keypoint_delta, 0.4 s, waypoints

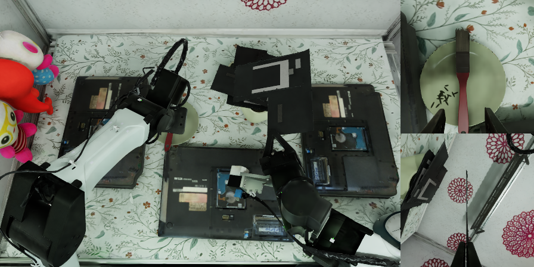R 153 583 240, -13 17 98, -45 -89 10, 2. L -79 732 354, 8 90 42, 99 0 -17, 42. Camera 821, 0 92 39, 100 0 0

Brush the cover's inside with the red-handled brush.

R523487458480523490476536488 L500501500502500498493500498
